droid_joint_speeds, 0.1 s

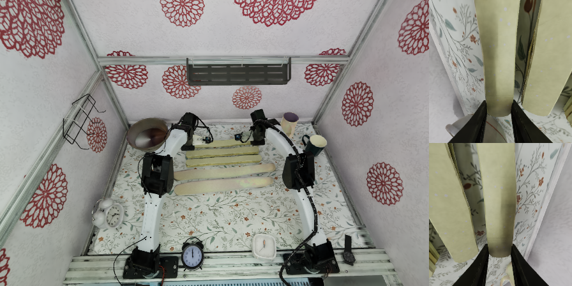R joints 14 148 137 -54 5 -80, 586 -165 55, 46 3 -89, 89 6 46, 35. L joints -13 140 122 -47 -9 75, 562 191 52, 44 5 -90, -90 -2 -44, 35. Camera -119 70 892, 63 -2 -77, -3 -100 0

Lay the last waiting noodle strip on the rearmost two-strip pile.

[-0.01, 0.05, 0.04, -0.03, -0.04, -0.01, 0.74, 0.01, 0.04, -0.02, 0.04, 0.02, 0.00, 0.74]
